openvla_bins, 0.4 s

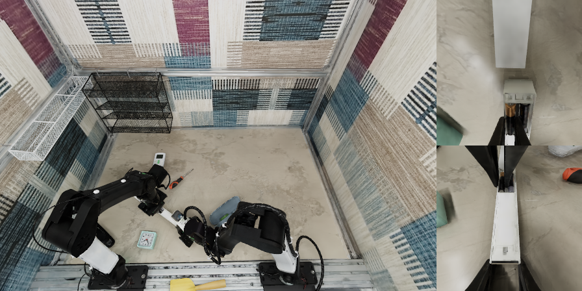R -157 335 863, -69 -1 73, 56 -65 52, 28. L -262 277 888, 0 65 76, 56 -63 54, 11. Camera 890, -1 -64 -77

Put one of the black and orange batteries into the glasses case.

128 128 128 128 128 128 29 127 129 127 161 144 114 10
